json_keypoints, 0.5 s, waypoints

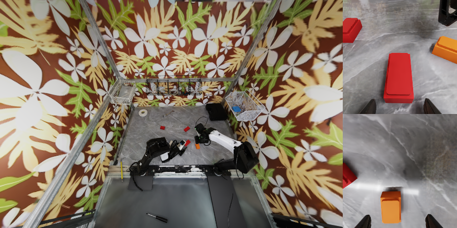R 228 -189 71, 17 2 -99, 11 -99 0, 60. L 210 -51 18, 60 -70 -39, -76 -65 1, 53. Camera -138 52 922, 64 2 -77, 0 -100 -2
{"right": {"points": [208.4, -191.0, 189.7, 224.0, -149.5, 71.3, 232.8, -228.6, 71.4]}, "left": {"points": [137.6, 32.9, 64.3, 182.0, -74.8, 18.0, 237.3, -27.1, 17.5]}}

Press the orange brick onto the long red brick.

{"right": {"points": [215.9, -182.6, 189.4, 210.8, -143.4, 69.4, 221.3, -222.0, 69.4]}, "left": {"points": [135.8, 32.5, 67.5, 181.0, -76.7, 25.0, 237.0, -28.4, 24.8]}}
